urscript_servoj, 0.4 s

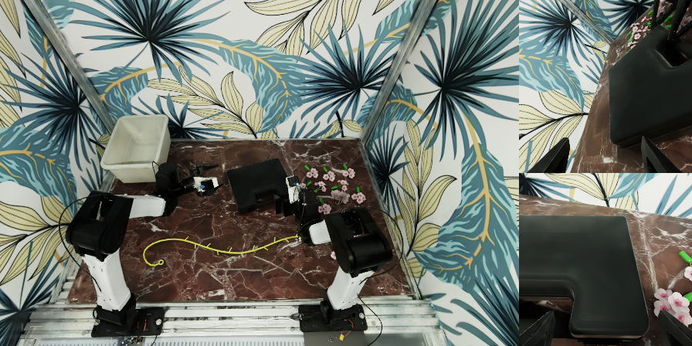R joints 12 100 29 48 -5 -3, 412 -197 62, 86 28 -42, 31 -95 0, 94. L joints -15 113 56 43 43 59, 451 62 131, 49 -85 -19, -64 -21 -73, 66. Camera -99 -74 880, 60 -2 -80, -2 -100 1
servoj([0.2098, 1.7529, 0.5085, 0.8293, -0.0866, -0.0498]) # right
rq_move(0) # right
servoj([-0.2667, 1.9802, 0.9787, 0.7543, 0.7551, 1.0326]) # left
rq_move(75) # left

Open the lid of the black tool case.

servoj([0.2128, 1.7888, 0.4986, 0.8863, -0.0733, -0.0376]) # right
rq_move(76) # left
